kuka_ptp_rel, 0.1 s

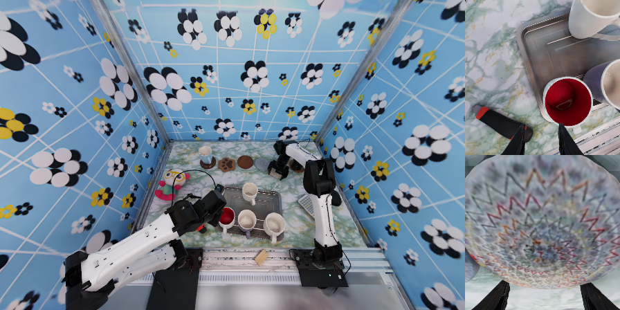R joints 11 140 115 -73 -9 41, 428 -198 15, -15 12 -98, -53 -85 -2, 72. L joints -52 56 47 -56 -13 -24, 165 149 155, 41 -19 -89, -43 -90 -1, 34. Camera -46 67 798, 64 1 -77, 0 -100 -1

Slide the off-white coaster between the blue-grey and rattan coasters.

R: PTP_REL {A1 -0.19, A2 0.85, A3 1.80, A4 0.17, A5 1.23, A6 -1.44}
R: GRIP(70.9)
L: GRIP(34.5)
